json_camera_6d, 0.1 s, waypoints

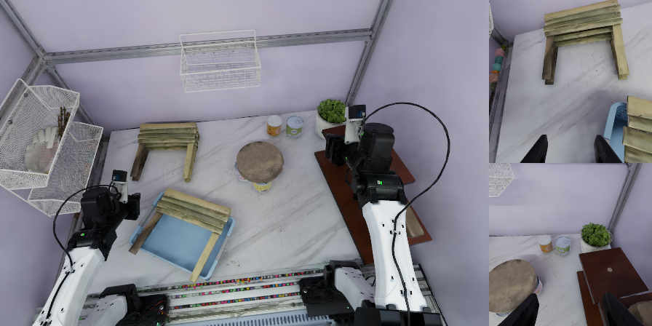R 267 -74 734, -3 -52 86, 100 -7 -1, 60. L -363 103 841, -2 -32 95, 99 11 6, 42. Camera 913, -3 -57 -82
{"right": {"position": [0.267, -0.074, 0.734], "rotation": [-0.067, -0.854, -0.516, 0.997, -0.074, -0.006], "gripper": 0.060}, "left": {"position": [-0.363, 0.103, 0.841], "rotation": [0.129, -0.939, -0.317, 0.991, 0.115, 0.063], "gripper": 0.042}}

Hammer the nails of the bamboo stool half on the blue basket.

{"right": {"position": [0.321, -0.035, 0.721], "rotation": [-0.132, -0.949, -0.286, 0.985, -0.158, 0.071], "gripper": 0.060}, "left": {"position": [-0.336, 0.141, 0.825], "rotation": [0.239, -0.962, -0.133, 0.959, 0.255, -0.122], "gripper": 0.042}}
